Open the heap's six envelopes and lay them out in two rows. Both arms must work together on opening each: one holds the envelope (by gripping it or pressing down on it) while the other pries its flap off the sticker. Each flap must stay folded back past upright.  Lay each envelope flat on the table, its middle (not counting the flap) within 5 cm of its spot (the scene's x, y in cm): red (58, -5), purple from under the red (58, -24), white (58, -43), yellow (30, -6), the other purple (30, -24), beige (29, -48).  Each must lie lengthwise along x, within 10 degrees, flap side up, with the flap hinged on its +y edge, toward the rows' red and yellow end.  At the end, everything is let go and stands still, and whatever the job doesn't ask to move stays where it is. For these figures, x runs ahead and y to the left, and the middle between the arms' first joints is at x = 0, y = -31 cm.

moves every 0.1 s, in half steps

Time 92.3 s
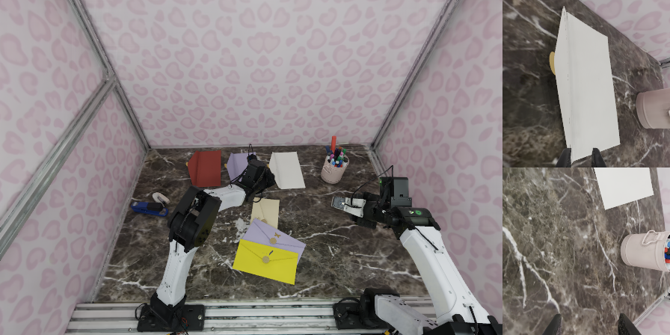C551 R580679350476580555517448584041 L521710407550553568575433496017

L501504502
L501506502
L500506500
L500508500
L498508501
L498508501
L493502485508514505540
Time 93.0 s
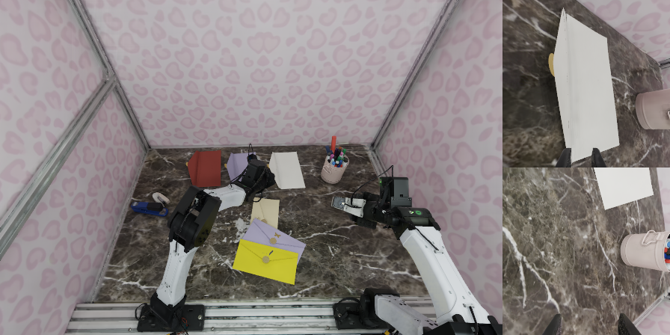C551 R580679350476580555517448584041 L521709407550553569575434496026

L486496471515528509540
L475490447521540515533
L467472433526546514513
L469448430534550512507
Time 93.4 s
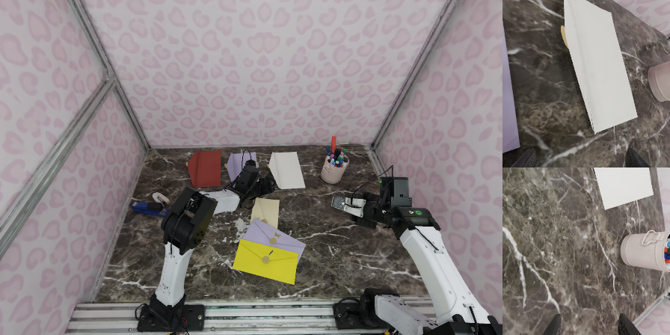C551 R580679350476580555517448584041 L516713399556555563579441481068

L474440426539552508500
L475452424537554509500
L474468419535554511500
R478506488507496496500 L471476419534554512500
